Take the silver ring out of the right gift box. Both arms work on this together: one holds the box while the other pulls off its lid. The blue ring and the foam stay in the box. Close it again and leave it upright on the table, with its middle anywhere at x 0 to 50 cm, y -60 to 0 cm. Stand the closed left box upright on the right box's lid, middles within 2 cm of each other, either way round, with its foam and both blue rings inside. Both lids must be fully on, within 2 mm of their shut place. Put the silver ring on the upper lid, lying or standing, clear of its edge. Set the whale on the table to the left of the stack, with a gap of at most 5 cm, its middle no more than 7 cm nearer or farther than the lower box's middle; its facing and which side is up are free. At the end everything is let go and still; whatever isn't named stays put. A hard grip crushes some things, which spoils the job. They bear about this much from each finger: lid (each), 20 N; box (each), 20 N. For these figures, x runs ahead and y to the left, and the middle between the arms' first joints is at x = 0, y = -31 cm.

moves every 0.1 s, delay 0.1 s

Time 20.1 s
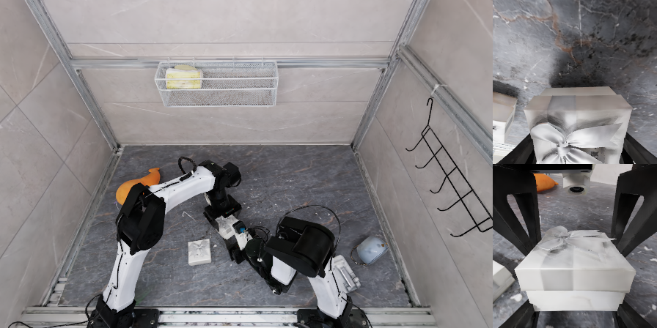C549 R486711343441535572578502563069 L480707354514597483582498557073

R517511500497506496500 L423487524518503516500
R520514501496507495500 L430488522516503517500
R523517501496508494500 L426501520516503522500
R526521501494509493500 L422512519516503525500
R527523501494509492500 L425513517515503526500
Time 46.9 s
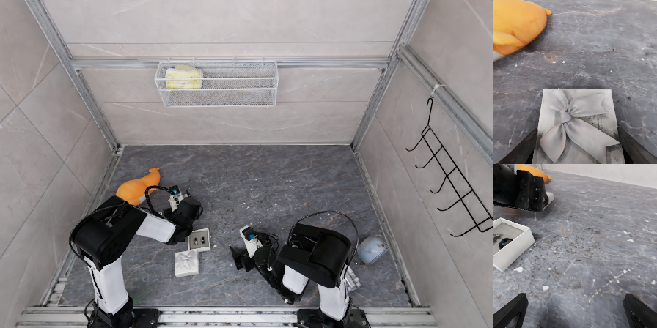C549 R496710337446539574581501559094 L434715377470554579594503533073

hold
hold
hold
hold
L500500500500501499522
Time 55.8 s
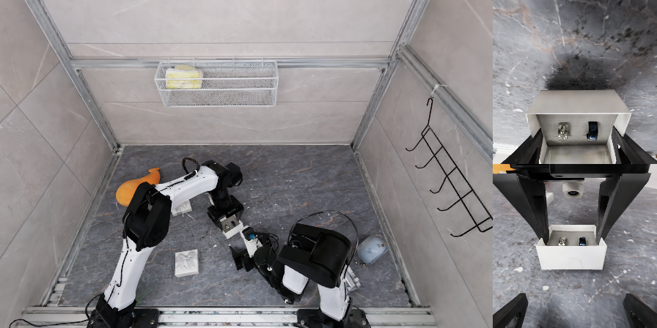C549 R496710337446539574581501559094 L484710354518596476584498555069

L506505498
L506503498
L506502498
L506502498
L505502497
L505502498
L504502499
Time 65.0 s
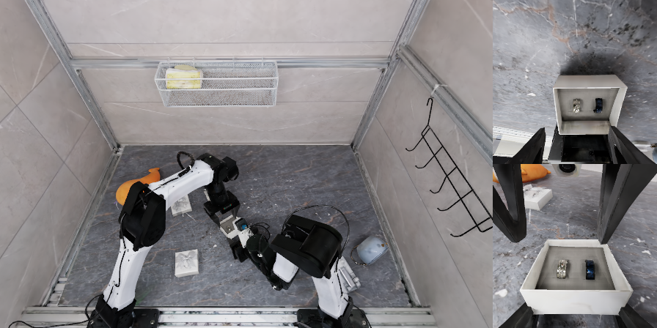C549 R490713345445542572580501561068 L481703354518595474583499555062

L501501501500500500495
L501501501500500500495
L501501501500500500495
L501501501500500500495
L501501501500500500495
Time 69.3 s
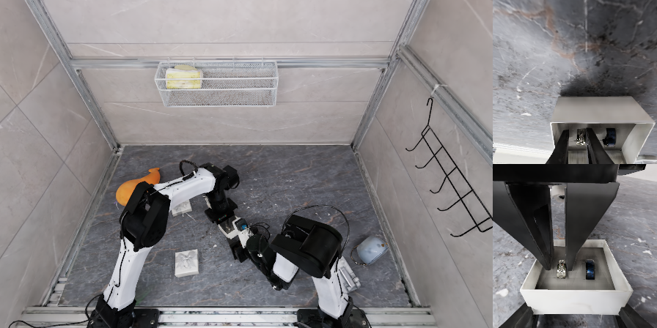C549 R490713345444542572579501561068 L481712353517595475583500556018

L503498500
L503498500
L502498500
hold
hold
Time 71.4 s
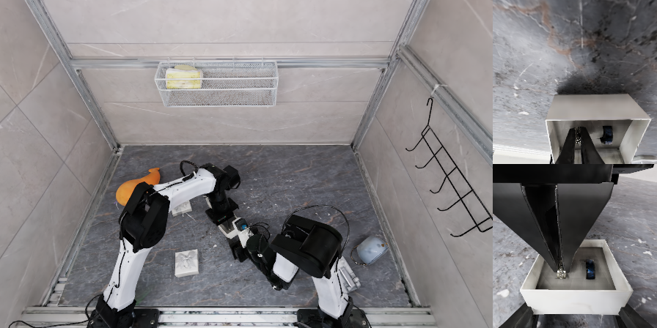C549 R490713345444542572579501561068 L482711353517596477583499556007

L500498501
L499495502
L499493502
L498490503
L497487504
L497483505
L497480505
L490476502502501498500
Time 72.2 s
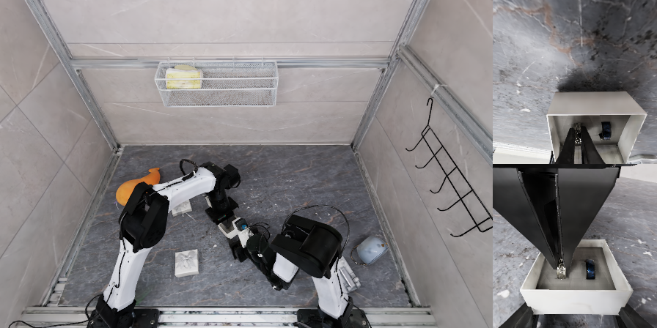C549 R490713345444542572579501561068 L482709353516596477583499556008

L482473499504502497500
L470477491508503493500
L464485486512504491500
L468493488514505490500
L474497493517506488500
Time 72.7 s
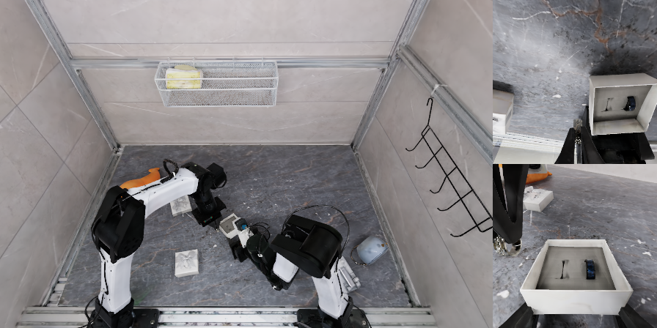C549 R490713345444542572579501561068 L469702345521596483584491554008

L477499496520506487500
L478499496519506488500
L482496492520506487500
L486495489521507486500
L489497486518506487500
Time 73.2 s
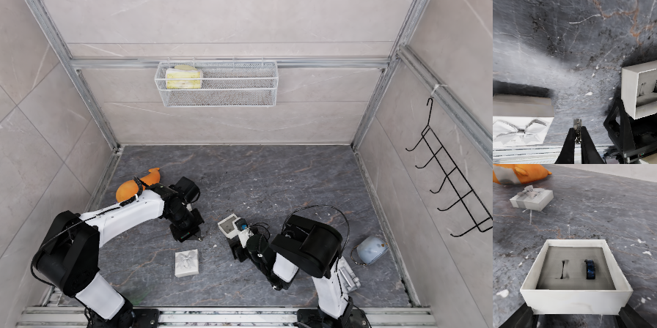C549 R490713345444542572579501561068 L457702336532595500584471546008

L493496486517506487500
L497495489517506487500
L498496489515505489500
L499494491513504490500
L502494499510503492500
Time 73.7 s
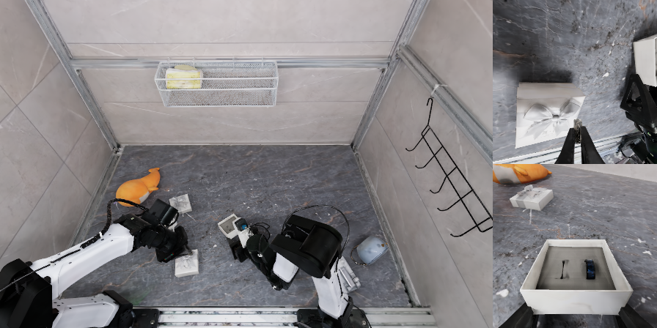C549 R490713345444542572579501561068 L451703325543589514582455536008

L503495500508503493500
L502496500507503494500
L501497499507503494500
L501496499507503495500
L502496499506503495500
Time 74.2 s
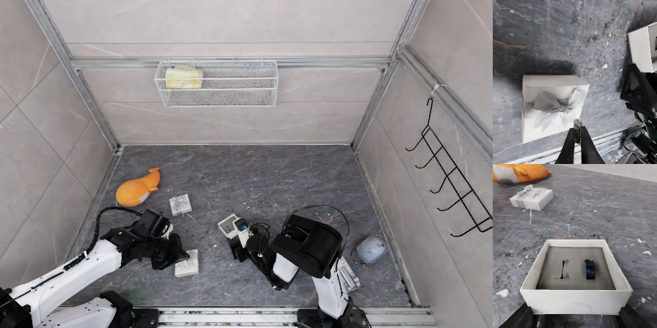C549 R490713345444542572579501561068 L450702322548586519580449531008

L502496499506503495500
L502497499506503495500
L503496501505502496500
L504496504504502496500
L505496507503502497500
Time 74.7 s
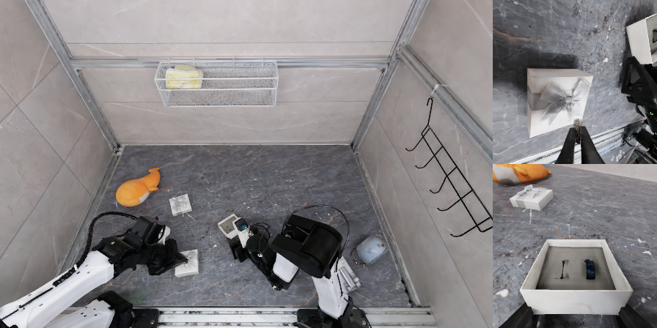C549 R490713345444542572579501561068 L448702319550584522579445528008

L505497506502502497500
L505497507502501497500
L505497507502501498500
L504497506502501498500
L503497504
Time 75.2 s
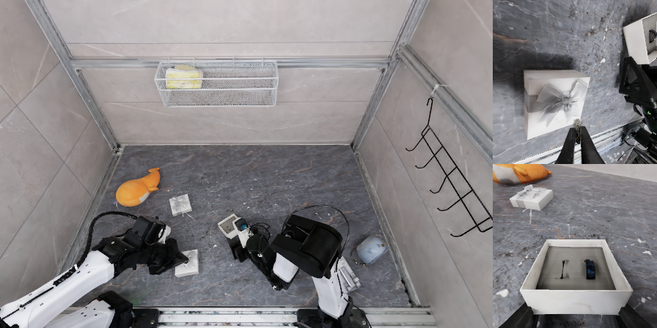C549 R490713345444542572579501561068 L449702320551583522578444527008

L502497503
L501498502
L501498501
hold
hold
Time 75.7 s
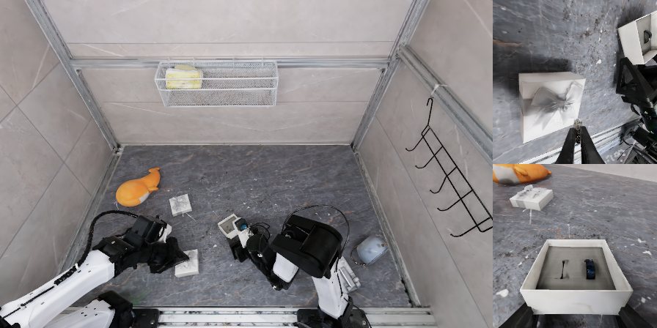C549 R490713345444542572579501561068 L450702321553582523578443526008

L500503501
L501506502
L501509502
L500511502
L499513500
L499513500
L499512500
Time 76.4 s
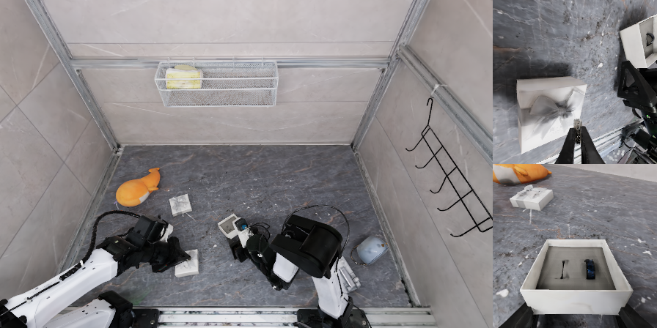C549 R490713345444542572579501561068 L450704322553582523578443526008

L499509499
L499506499
L499504498
L499504498
L499505497
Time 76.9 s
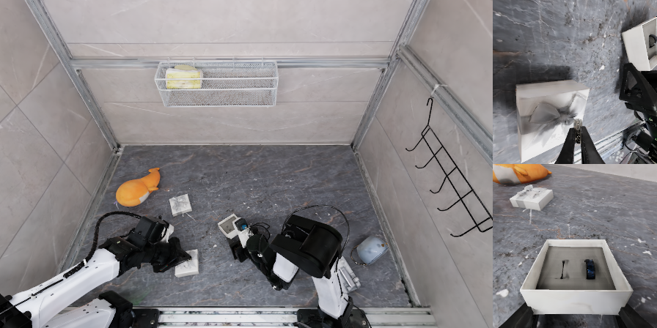C549 R490713345444542572579501561068 L450706323553581524578442525008

L499505497
L498504497
L499503497
L499501499
L499501499
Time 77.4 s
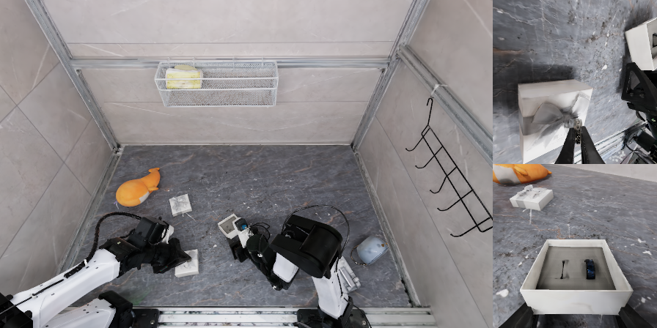C549 R490713345444542572579501561068 L450707322553582523578443526008

hold
hold
R500500500500500500519 L500500499500500500514
R499500500500500500519 L500500499500500500507
R500500500500500500512
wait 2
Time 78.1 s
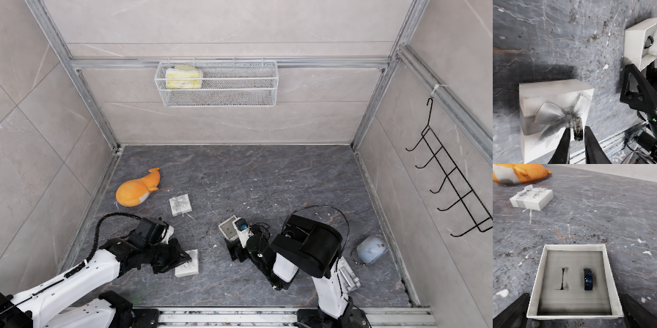C549 R490713345444542572579501561087 L450707322553582523578443526015

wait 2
R506495492500500500507 L498498499
R512491483500500500507 L496496499
R519486475499500499500 L493491497
R521482471498500499500 L491488496
R521482471496502497500 L488482504499501502540
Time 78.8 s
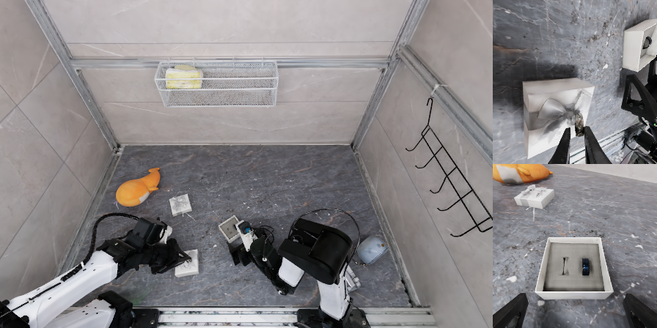C549 R493710340444542571579501561093 L449706321553582523578443526015

R524488471494503494500 L485478512499501503540
R524496473492503491500 L487482527498502507540
R526505475490503489500 L489492535496503510540
R526512477490504487500 L491499537495503512531
R522518482491503488500 L489503540496502513512
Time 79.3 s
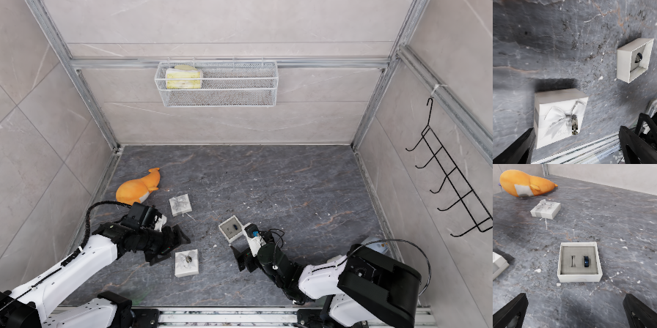C549 R498698332444542571579503561093 L444701330547586520581449529088

R518521488493502490500 L487501542498502514500
R514521493494502492500 L487500545498501514500
R510515495496502494500 L486502545497501515500
R508510496497501496500 L485503544497501516500
R506508497498501497500 L484504542496501516500
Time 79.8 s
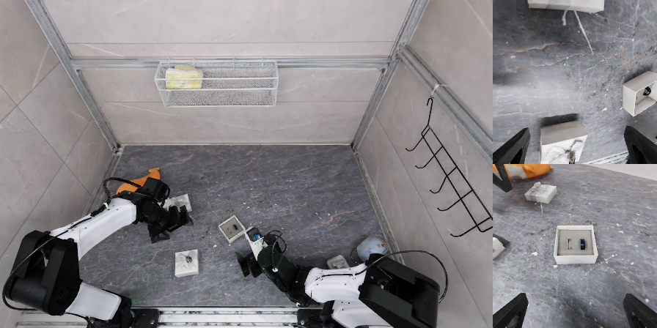C549 R502701329449551569581500559093 L441702349533593514588464530094

R504505497 L483505542495500516500
R503502498 L482505541494500517500
L482505539494500517500
L482505535494500516500
L482505529494500515500
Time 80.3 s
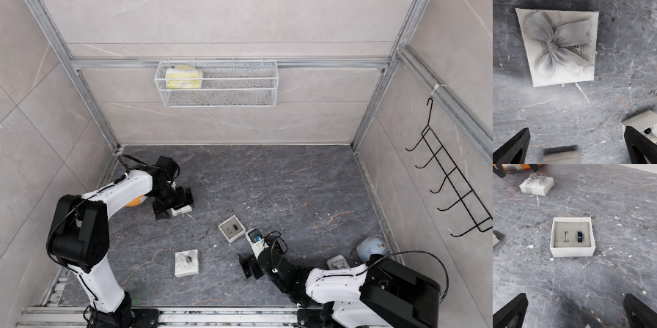C549 R503703328450553569581500559093 L439703366520597511593478531094

L483506523494500514500
L484506518494500513500
L486505511494500510500
L487505508495499509500
L488506506495499508500
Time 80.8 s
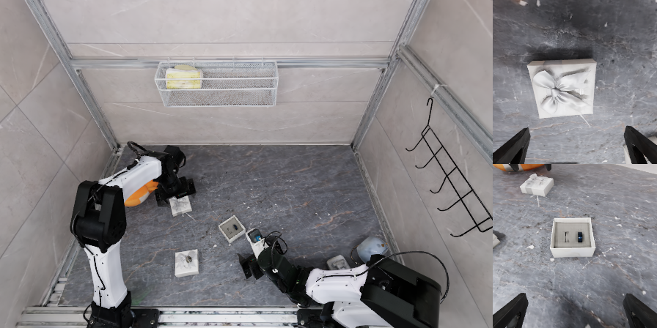C549 R503702328450553569581500559093 L436704377508599507595490531094

L489507507496499507500
L490508507496500507500
L490507507496500506500
L490507507496500506500
L491506506497499506500
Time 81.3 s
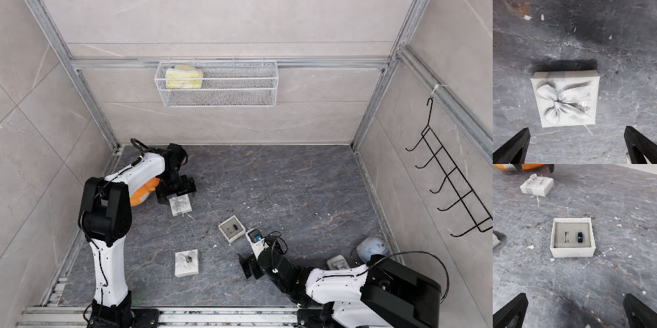C549 R503702328450553569581500559093 L436705380505600505595494531094

L491505503497499506500
L492504501497499505500
L493504500497499504500
L493504500498499504500
L493504500498499504500
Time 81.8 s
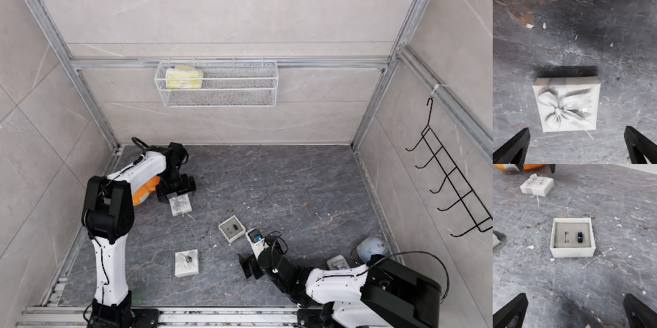C549 R503702328450553569581500559094 L435706381503600505595495531094

L493504500498499504500
L494503500498499503500
L496502500
L497500499
hold
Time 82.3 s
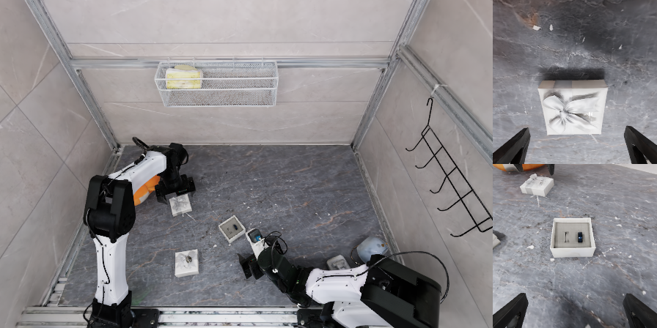C549 R503702328450553569581500559094 L433707381500600503595499532094

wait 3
L501508500
L500517499
L500525498
L499531495
L500529497
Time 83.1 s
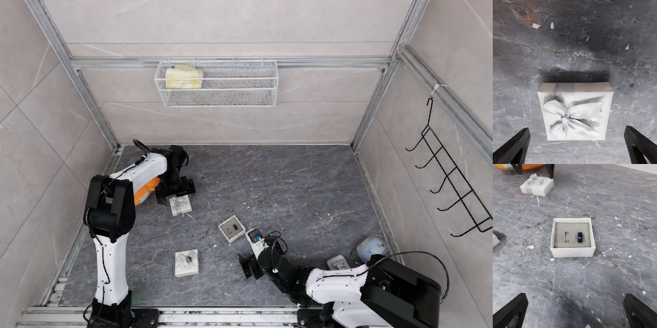C549 R503702328450553569581500559094 L433710380500600503595499532094

L500524499
L501515502501500500495
L501510501501500500495
L500507500501500500495
L500506500500500500495
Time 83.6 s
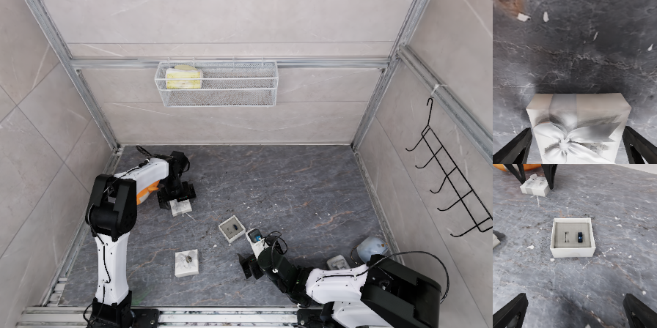C549 R503702328450553569581500559094 L433716380500600502595500532089

L500506499500500500495
L500506498500500500495
L500505498500500500495
L500504498499500500495
L500501500500500500495
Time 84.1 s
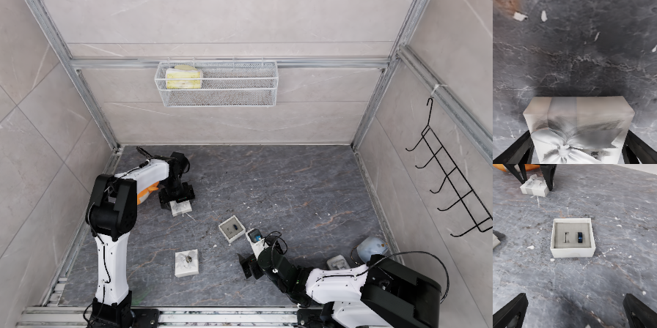C549 R503702328450553569581500559094 L433717380500600503595499532080

L501500500500500500495
L501500500500500500495
L500500500500500500495
L500500499500500500495
hold
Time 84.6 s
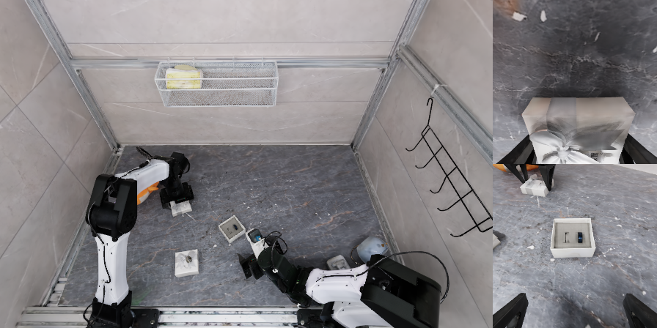C549 R503702328450553569581500559094 L433717380500600503595499532073

hold
hold
L503487498500500500495
L505475497500500500508
L517471490499497499500
L529468486500495497500
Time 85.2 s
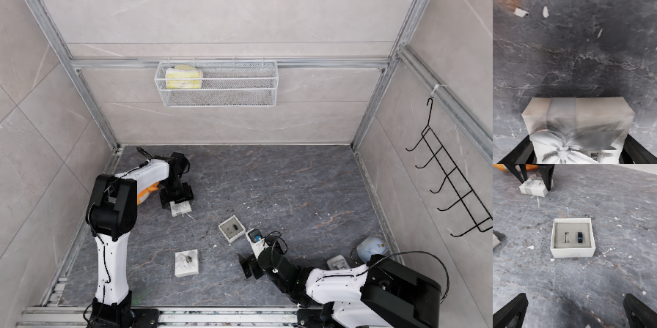C549 R503702328450553569581500559094 L433716379499600500594501533073

L539468483501495496500
L545468481502494495500
L544471480502492494500
L544475478501491494500
L530480483500492495500
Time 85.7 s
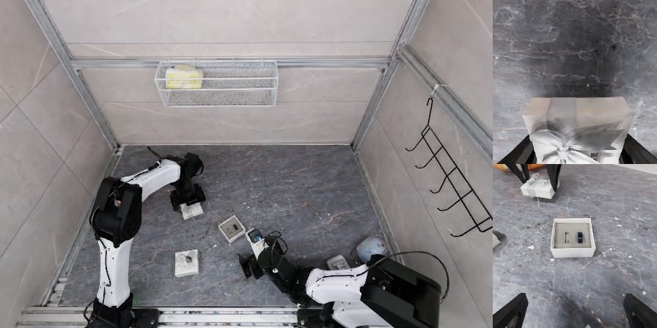C549 R503702328450553569581500559094 L449711372501600501593498538073

L530481482499492495500
L533481480499492494500
L539479477500492494500
L533479481500494494500
L533479481500494494500
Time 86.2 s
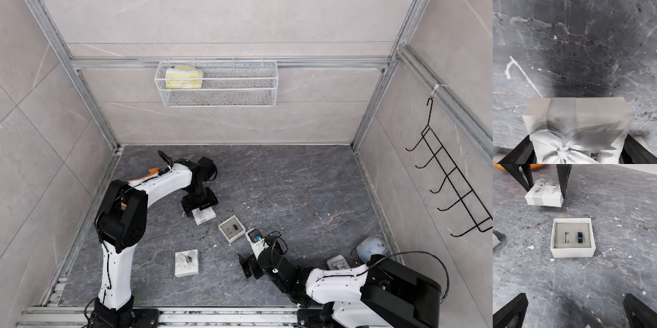C549 R503702328450553569581500559094 L462709365504600500590496544073

L533479481500492494500
L537478480500492494500
L532478483500494494500
L531477486501495494500
L527476490502494494500
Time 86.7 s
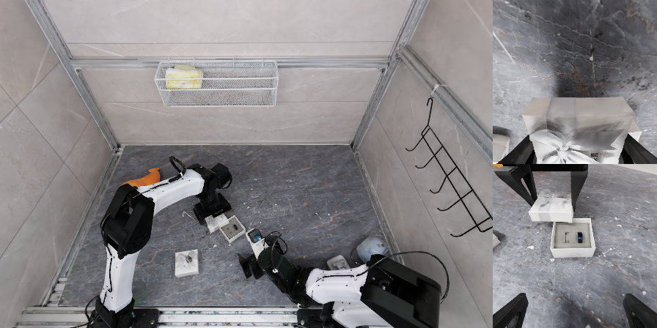C549 R503702328450553569581500559094 L471709358506600498587496549073

L526476492502494494500
L525477491501496494500
L523477493502496494500
L517479495501497495500
L514482496501498495500
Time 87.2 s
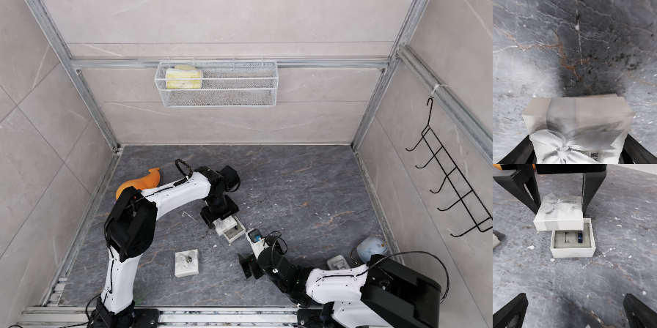C549 R503702328450553569581500559094 L478707355508600499584494554073

L514483496501498495500
L515485496501499495500
L517486495501499495500
L517487495502499495500
L515487498502499495500
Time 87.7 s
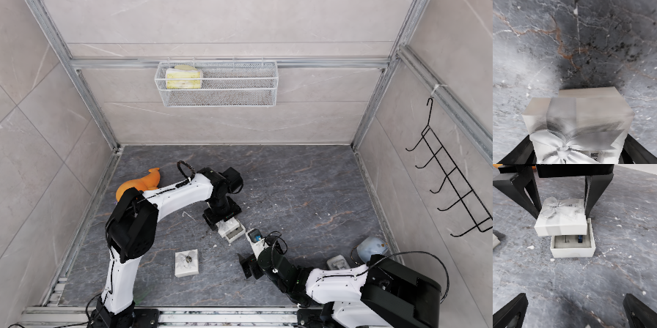C549 R503702328450553569581500559094 L481707353509600498583493556073

L512487499502500495500
L509487500501500496500
L508488500501500496500
L508487500501500496500
L508488499501501496500
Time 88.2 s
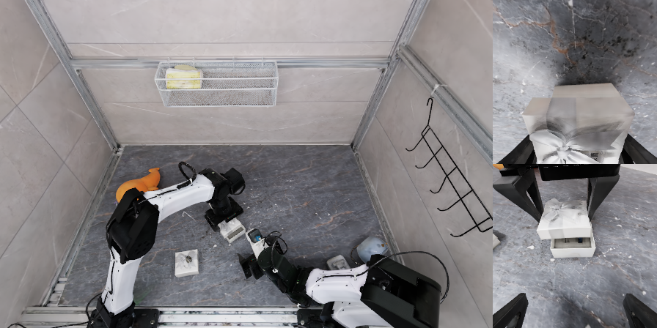C549 R503702328450553569581500559094 L482707353510600499582492556073

L508488500501501496500
L506489500501501497500
L504490500
L501493500
L499496499
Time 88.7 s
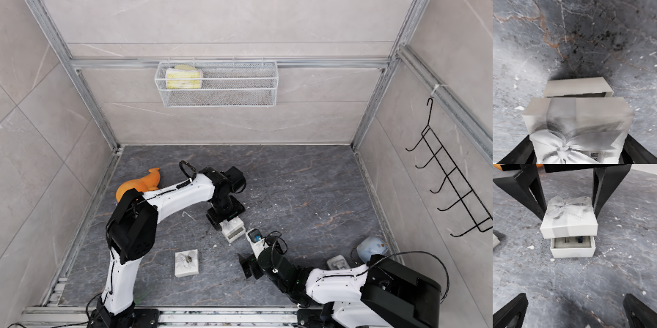C549 R503702328450553569581500559094 L484705353513599500582489556073

L498499499
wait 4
L499504500
L499507500499499500500
L499510500
L499512500498499499500
L498515500
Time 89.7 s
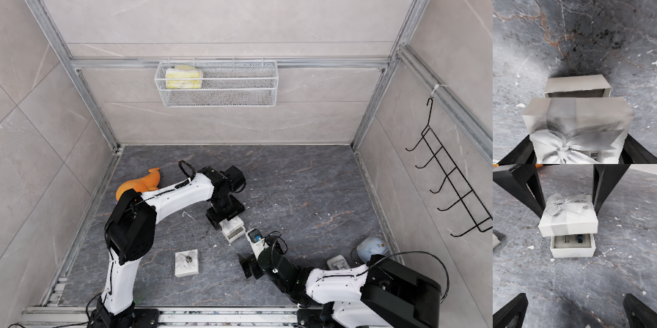C549 R503702328450553569581500559094 L484704353513599500582489556073

L497517500
L497517500
L498514501
L498512501
L498511500
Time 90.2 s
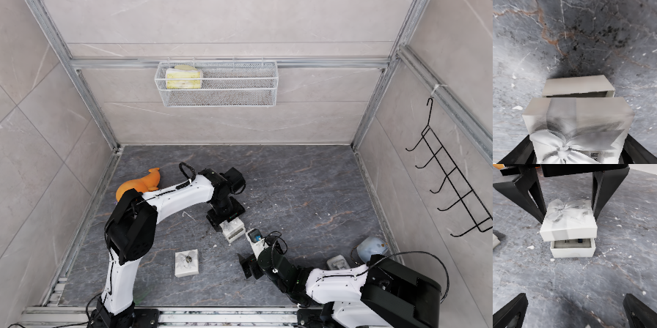C549 R503702328450553569581500559094 L484706353515599499582488556073

L497511500
L497511500
L497510500
L498508500
L498507501
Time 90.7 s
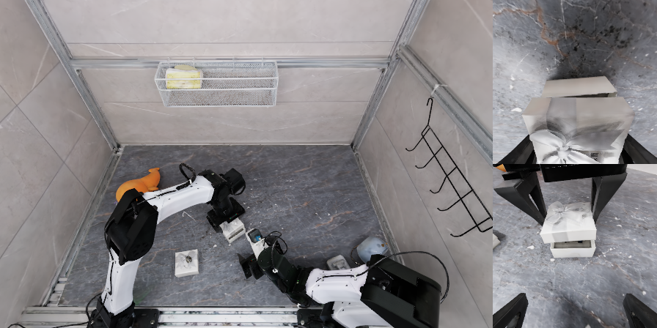C549 R503702328450553569581500559094 L484707352515599499582488556073

L498506500
L499505500
L499504499
L499502499
hold
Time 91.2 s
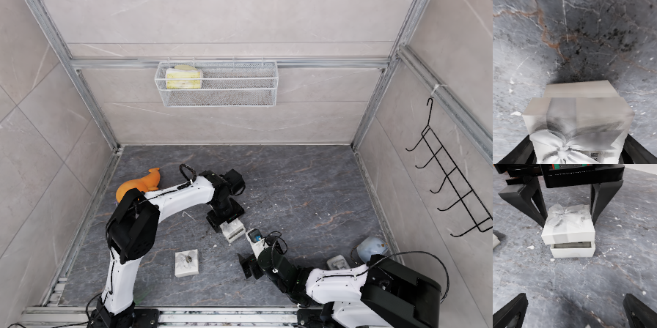C549 R503702328450553569581500559094 L484708353514599499582489556073

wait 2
L503500499
L507500499
L509500498
L511498499
L514495500
L516495499
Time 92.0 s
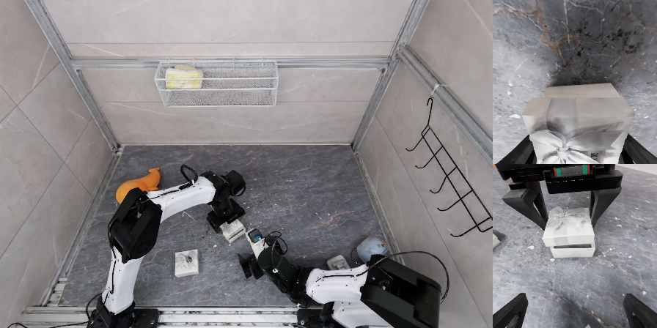C549 R503702328450553569581500559094 L484709353513599498582490556073

L514496497501499500500
L512497497501499501500
L510498498501499502500
L510500499502499503500
L510501500502500505500
